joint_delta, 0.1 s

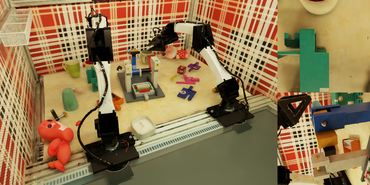R joints 5 144 136 -76 -78 10, 483 -97 195, -6 98 -21, -6 -21 -98, 24. L joints -14 126 126 -67 -8 -16, 506 213 181, 41 5 -91, 8 -100 -2, 79. Camera -517 394 640, 75 -32 -58, -39 -92 0

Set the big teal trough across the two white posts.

R500500500500500500499 L511540559430509506501
